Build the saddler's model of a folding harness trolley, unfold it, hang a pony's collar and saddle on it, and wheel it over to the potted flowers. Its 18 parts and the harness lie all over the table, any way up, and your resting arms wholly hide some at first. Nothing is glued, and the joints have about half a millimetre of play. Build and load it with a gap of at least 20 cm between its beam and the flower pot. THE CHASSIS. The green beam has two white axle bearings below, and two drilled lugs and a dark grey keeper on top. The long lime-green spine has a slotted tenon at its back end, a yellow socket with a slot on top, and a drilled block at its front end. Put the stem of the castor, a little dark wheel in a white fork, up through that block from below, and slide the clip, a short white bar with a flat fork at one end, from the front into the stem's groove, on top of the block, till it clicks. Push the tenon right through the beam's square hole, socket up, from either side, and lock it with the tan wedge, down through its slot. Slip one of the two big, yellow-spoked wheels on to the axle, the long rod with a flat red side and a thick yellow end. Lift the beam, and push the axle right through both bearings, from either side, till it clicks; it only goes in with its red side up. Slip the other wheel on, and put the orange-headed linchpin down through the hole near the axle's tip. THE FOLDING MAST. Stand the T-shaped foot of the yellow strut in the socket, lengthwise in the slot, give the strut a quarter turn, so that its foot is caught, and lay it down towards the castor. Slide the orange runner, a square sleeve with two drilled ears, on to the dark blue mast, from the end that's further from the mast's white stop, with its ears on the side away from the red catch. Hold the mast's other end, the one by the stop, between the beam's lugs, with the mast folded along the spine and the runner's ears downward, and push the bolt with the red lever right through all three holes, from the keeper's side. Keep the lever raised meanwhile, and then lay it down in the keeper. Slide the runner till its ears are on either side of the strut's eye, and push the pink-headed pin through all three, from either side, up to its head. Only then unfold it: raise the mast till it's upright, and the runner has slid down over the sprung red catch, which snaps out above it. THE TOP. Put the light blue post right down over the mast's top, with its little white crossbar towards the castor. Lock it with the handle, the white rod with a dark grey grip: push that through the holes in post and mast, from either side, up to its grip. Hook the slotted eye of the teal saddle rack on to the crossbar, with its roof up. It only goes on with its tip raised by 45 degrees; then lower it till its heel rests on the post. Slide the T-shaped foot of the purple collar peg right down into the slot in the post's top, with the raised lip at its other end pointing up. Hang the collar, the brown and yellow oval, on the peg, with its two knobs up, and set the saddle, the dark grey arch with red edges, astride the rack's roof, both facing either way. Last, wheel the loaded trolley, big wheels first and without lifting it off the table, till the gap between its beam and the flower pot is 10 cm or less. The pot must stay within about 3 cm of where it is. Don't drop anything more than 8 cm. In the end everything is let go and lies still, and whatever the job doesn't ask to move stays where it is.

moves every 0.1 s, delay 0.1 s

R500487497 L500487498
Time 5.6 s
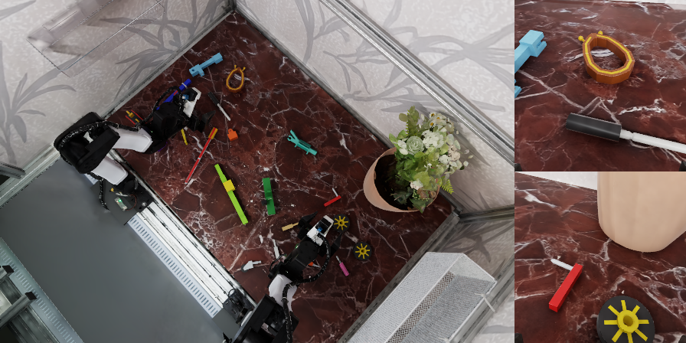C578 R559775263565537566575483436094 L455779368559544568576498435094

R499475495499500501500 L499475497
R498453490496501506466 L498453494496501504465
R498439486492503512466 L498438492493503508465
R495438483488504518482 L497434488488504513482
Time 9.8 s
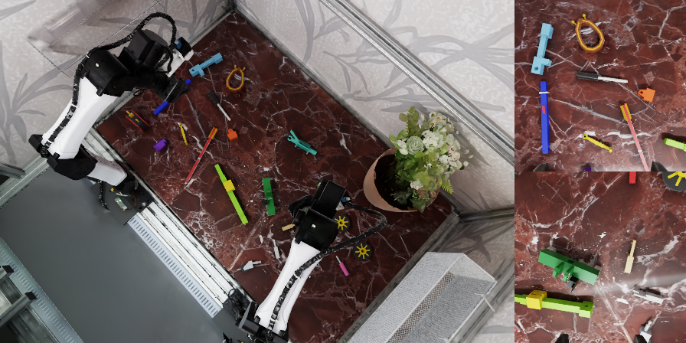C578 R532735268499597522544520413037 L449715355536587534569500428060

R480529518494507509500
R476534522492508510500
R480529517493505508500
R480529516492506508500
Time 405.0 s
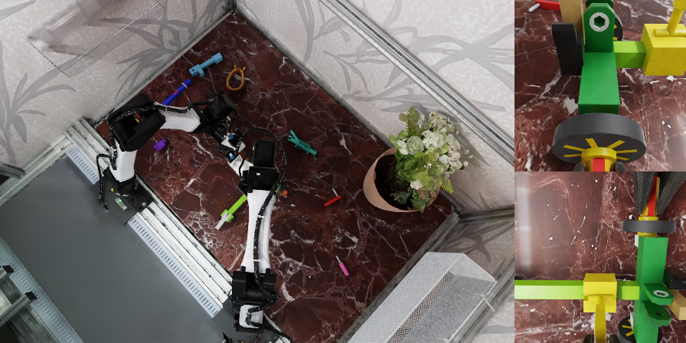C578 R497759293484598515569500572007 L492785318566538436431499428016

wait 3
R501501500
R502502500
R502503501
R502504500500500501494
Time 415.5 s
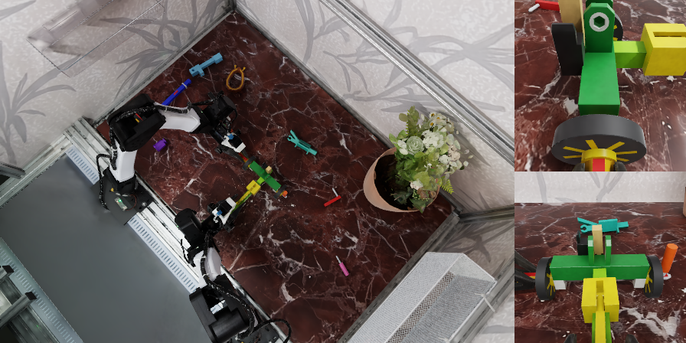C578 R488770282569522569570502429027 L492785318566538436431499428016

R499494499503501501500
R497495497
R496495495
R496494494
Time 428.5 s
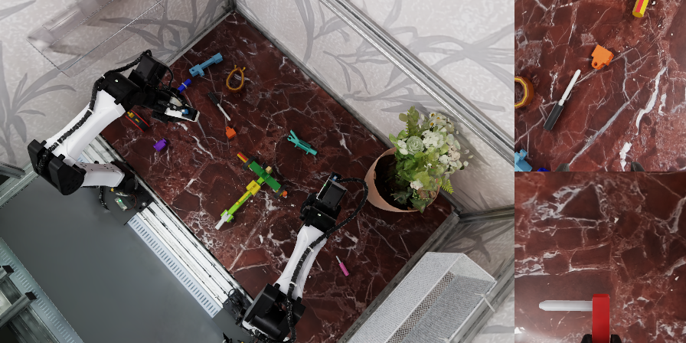C578 R553771278525592529591489459009 L447745345550586505463527411036

R463472504499472496492 L473494507511488515500
R463475503498472497492 L480500505509489513500
R462478503498472497492 L487502503505492510500
R461479503499472497492 L491503502503495506500
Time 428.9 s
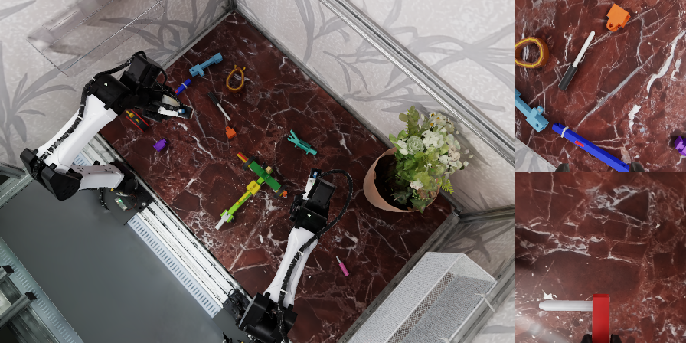C578 R542766278518593531598486485009 L441741348539590520468533411036

R459480503499472497492 L494503502501496504500
R459481503500472497492 L496502500500497503500
R458483504500472497492 L497502499
R458484505500472498492 L498501499
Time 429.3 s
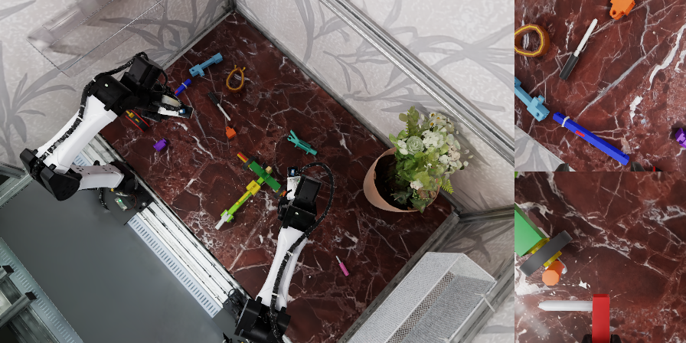C578 R531764279511594531598485513009 L439742349535591523470534411036

R457486505501472498492
R457486506501472498492
R457489506502472498492
R457489506502472498492
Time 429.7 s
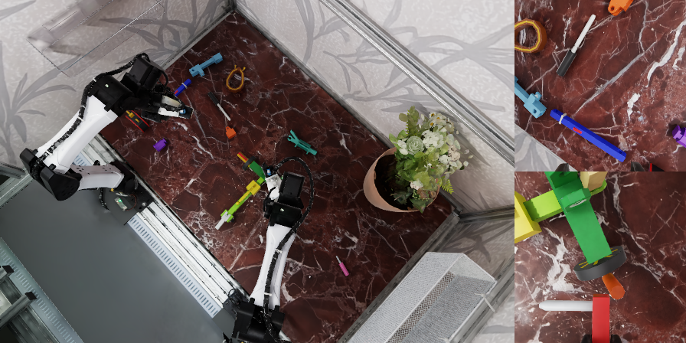C578 R519763281503595530591484539009 L438742348533592523470533410036

R456491507502472499492
R456493508502473499492
R455496509502473499492
R455501509501473499492
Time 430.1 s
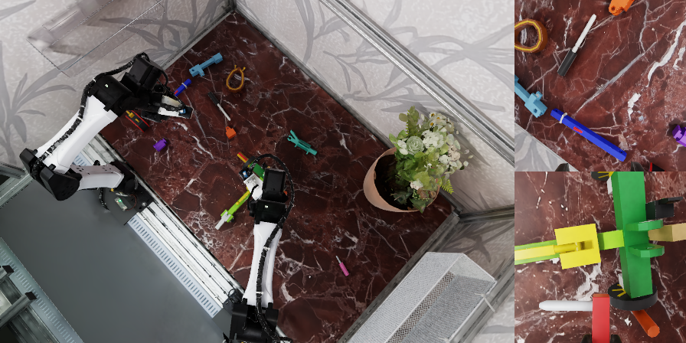C578 R506762283497595531576482562009 L438742348533591523471533410036

R456507510501472500492
R456510510500472500492
R456511511501472500492
R455510514502472500492
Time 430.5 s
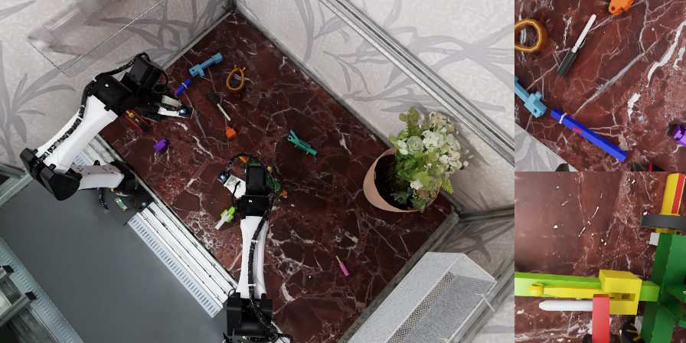C578 R493765286490595528556483581009 L439742349533592523470533410036

R455511515503472501492
R456512516503473501492
R456514515504473501492
R456516515504472501492
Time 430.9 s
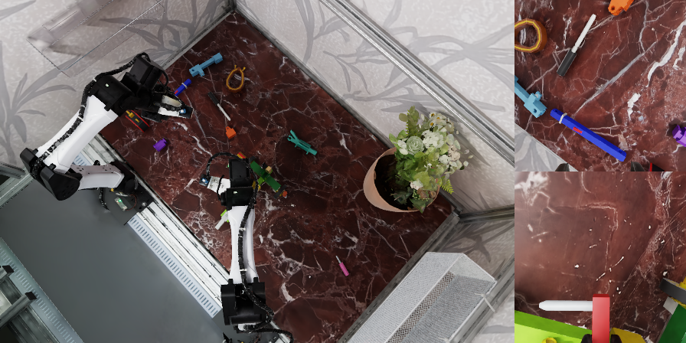C578 R481770290483596524533482593009 L439742349533592523470533410036

R457518515504472502492
R459519517504472502492
R463520516504473502492
R467518513504475502492
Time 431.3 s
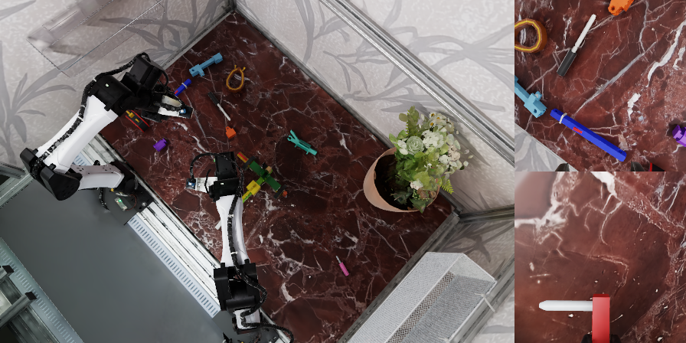C578 R470777294477595520507481598009 L439742349533592523470533410036

R473514509504479502492
R477511507503481503492
R480510507503482503492
R482509506503484503492
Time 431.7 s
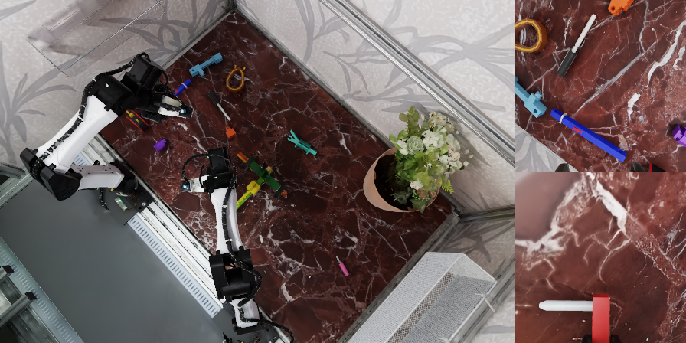C578 R464782297473595518488478597009 L439742349533592523470533410036

R486510502502488502492
R489509500501490502492
R490507500500493502492
R491508499500495502492
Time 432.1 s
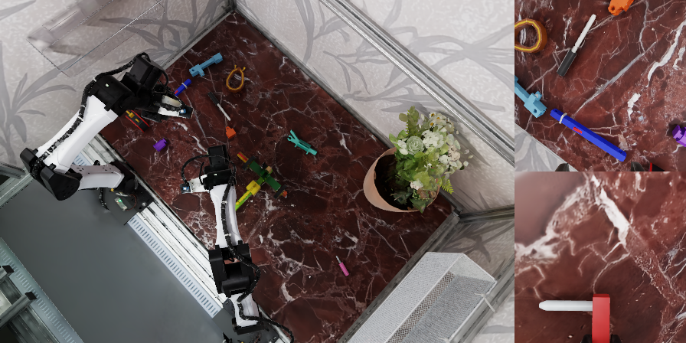C578 R462785299470594517478476595009 L439742349533592523470533410036

R492509499500497502492
R492510498500498502492
R493511496499498502492
R493511494498498502492
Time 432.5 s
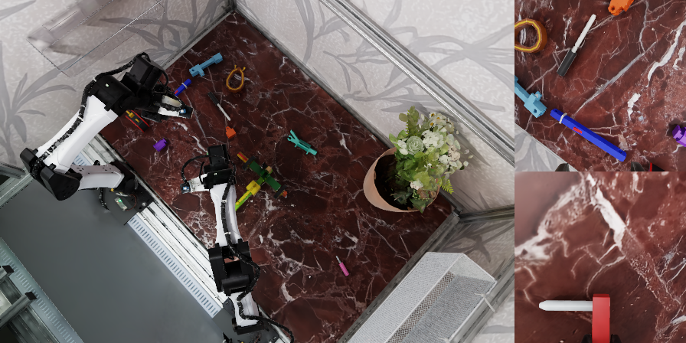C578 R462785300470594518476474594009 L439742349533592523470533410036

R493511492497498502492
R494510492497498502492
R494510492496499501492
R494509491496499501492
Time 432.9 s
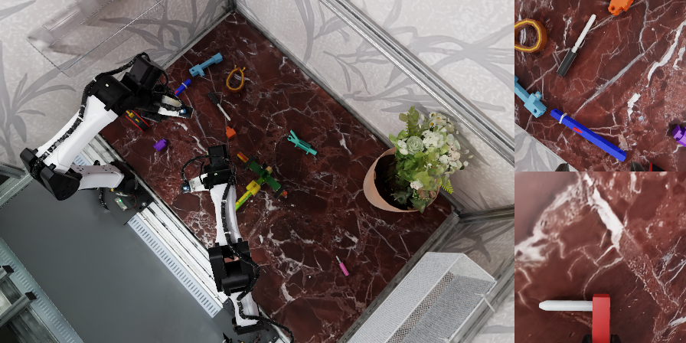C578 R462786301469593519476473593009 L439742349533592523470533410036

R495508492497499501492
R495505493
R497501497
R498499501
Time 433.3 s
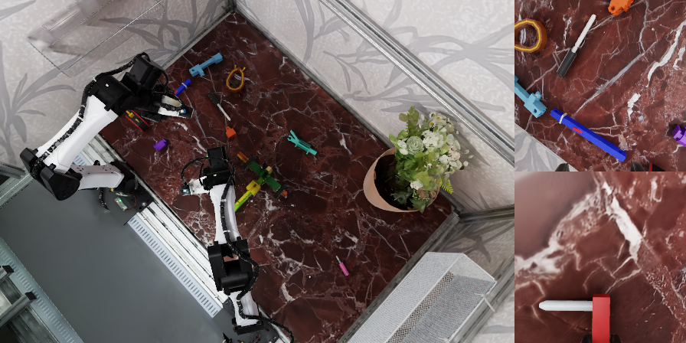C578 R461788298468594515475476594009 L439742349533592523470533410036

R500498502
R500498502
R500498501
R500498501
R500498501
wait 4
R500500501 L504500502502496499500
L508500505503492499500
R500501501500500500522 L518503511505485498500
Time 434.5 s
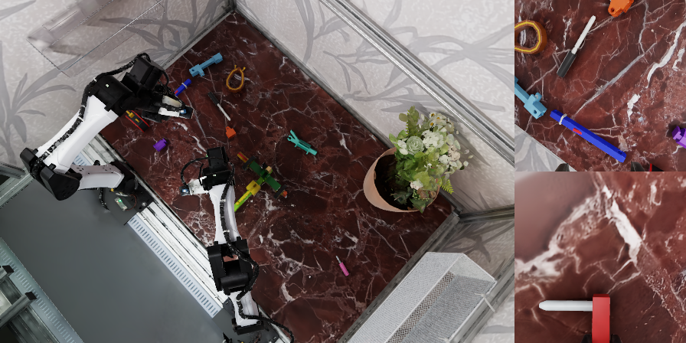C578 R460788298468593516475476594009 L439742348533591523471533410036

R500501501500500500522 L524508518507478498500
R500501500500500500518 L529514524508473497500
R500501500 L530518529509469496500
R502496500 L528521532510467494500
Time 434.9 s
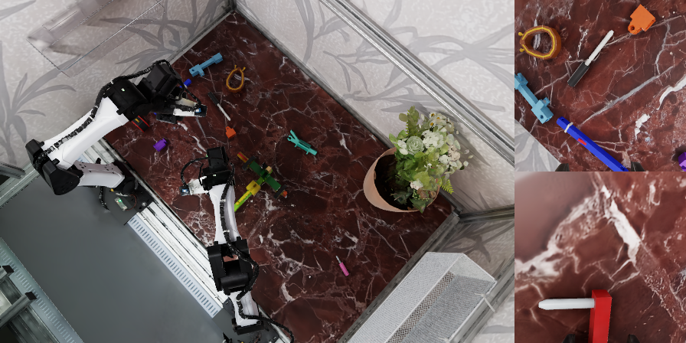C578 R460788299468593516475476594030 L449744350531590531483538409036

R504492499 L527521533510467493500
R505488498 L525521534511467491500
R506483498 L524520535511467490500
R507479499 L522522535511468489500
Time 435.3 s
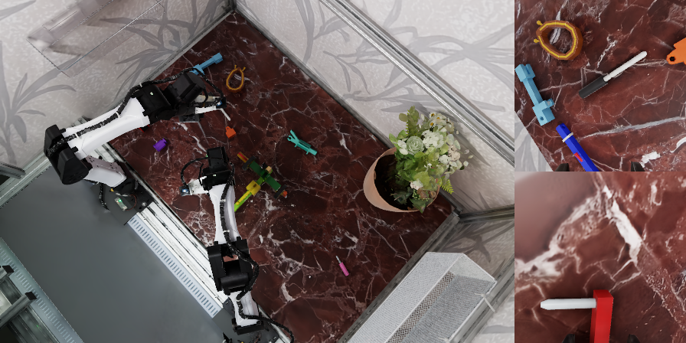C578 R460788298468594515475476594030 L459752356526586543508543410036

R508475499 L520522535511468489500
R506475501 L514524536510468488500
R506477501 L510525537510468487500
R506479502503500501500 L503527538509469486500
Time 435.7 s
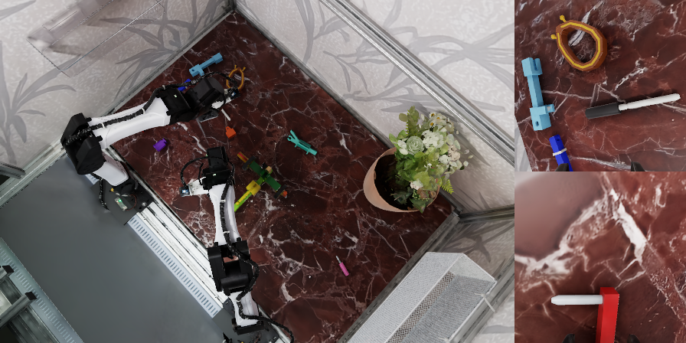C578 R460787297468594513475478594030 L466761364519582554534546418036

R506482502503500501500 L498529538508470485500
R506482503503500501500 L488529536505473485500
R505482504503500500500 L478528537503474485500
R504484504503500500500 L476523532502479487500
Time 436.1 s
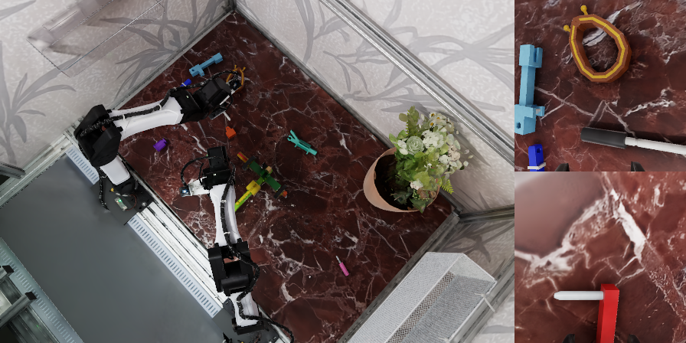C578 R461786297468594513475478594030 L466771373515579560558542430036

R502489502 L472519526499484488500
R501497499 L468518520497489489500
R501502498 L462518518495492489500
R501504499 L473510512497495491500
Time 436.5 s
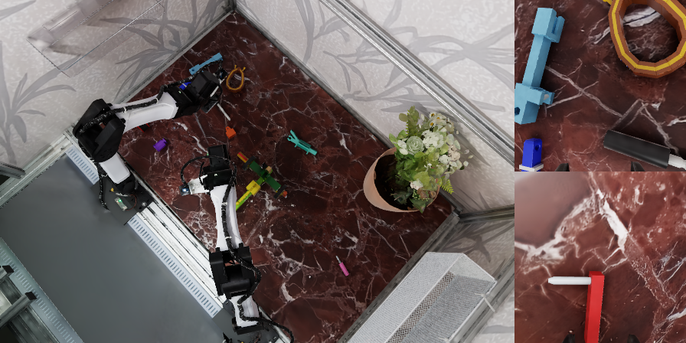C578 R462781298468593516474475593030 L456779380513580559572533439036

R501503500 L474500509497498490500
R501503500 L472493508497501490500
R501503500 L463494506495503490500
R500503500 L468496505496502493500
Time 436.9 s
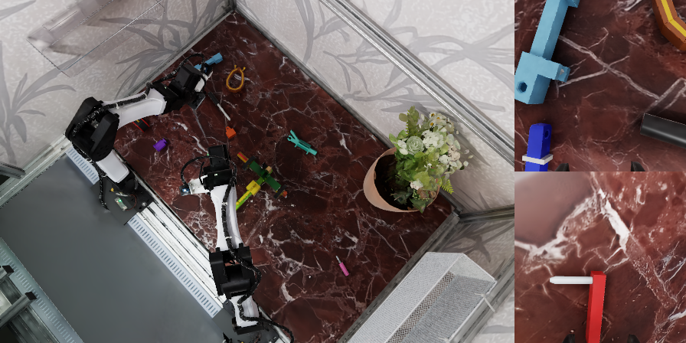C578 R462781298468593516474475593030 L446782383517583553577522440036

R500503500 L473496499496505494500
R500503500 L477496495495506495500
R500503500 L475496493494506495500
R500503500 L473497494495505496500
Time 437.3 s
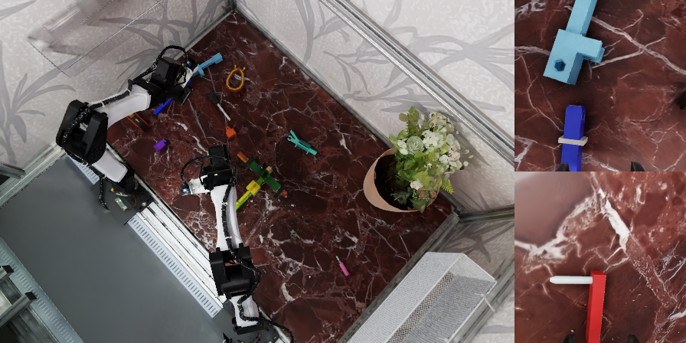C578 R462781298468593516474475593030 L437781385524584548577513438036

R500503500 L478499492495505497500
R500503500 L485501490496505499500
R500503500 L487500490496504499500
R500503500 L488499491496504499500
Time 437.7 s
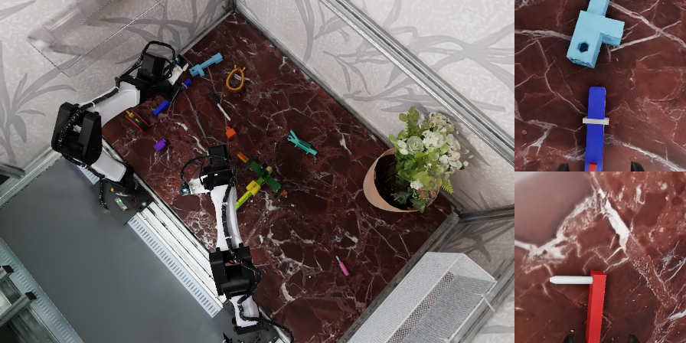C578 R462781298468593516474475593030 L431780385529586543576507435036

R500503500 L486498492497503498500
R500503500 L487497493497503498500
R500503500 L488495493498503498500
R500503500 L490496493498503498500
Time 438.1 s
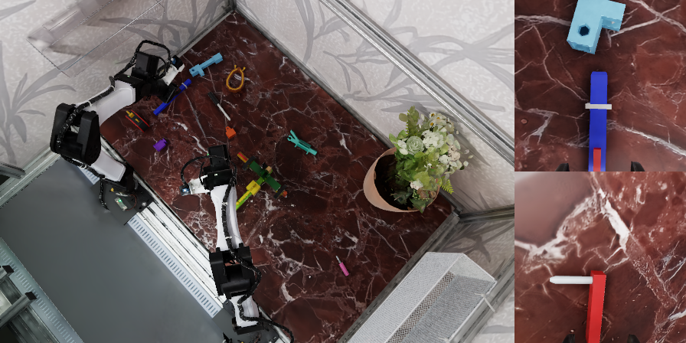C578 R462781298468593516474475593030 L428781383532587538574502433036

R500503500 L492495495
R500502500 L495496496
L496496498
L496495499
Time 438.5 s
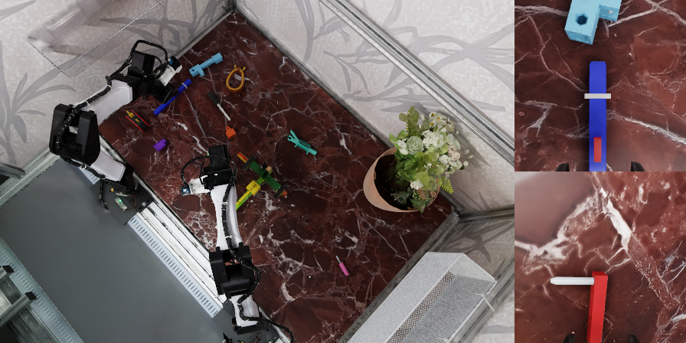C578 R462782298468593515474476594030 L427781382534587535573499432036

L496495499
L496495499
L496496500
L497498499
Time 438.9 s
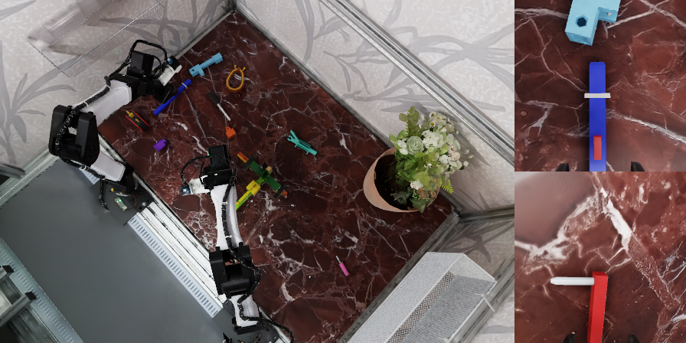C578 R462782298468593515474476594030 L426780382535587536573499431036

L498502498
L499502498
L499503498
L499502498
L499502499
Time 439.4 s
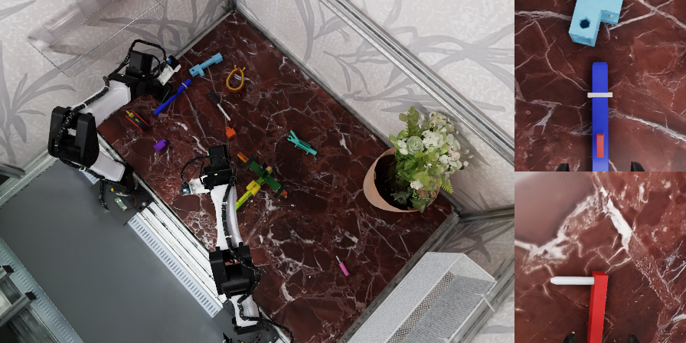C578 R462782298468594515474476594030 L426779382534587536573500431036

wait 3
L503505502
L506509504
L509513507
L509517510
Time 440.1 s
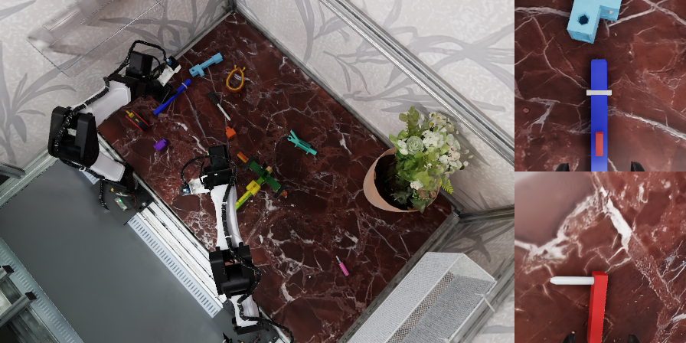C578 R462782298468594515474476594030 L426780382534587536573500431036

L510520510
L510520511499499501500
L509518511
L509516511
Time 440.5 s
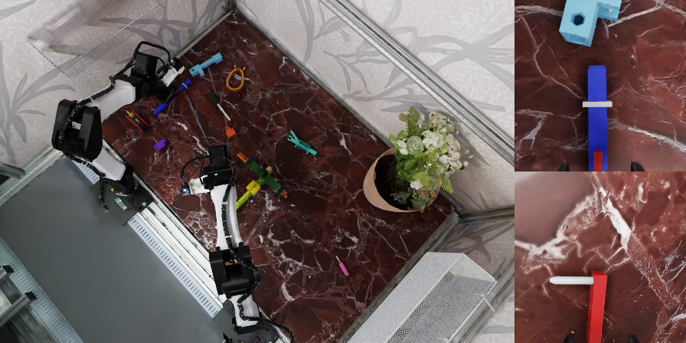C578 R462782298468594516474476594030 L428785384534587535572500431036

L508511512
L508508512
L508508512
L508509512
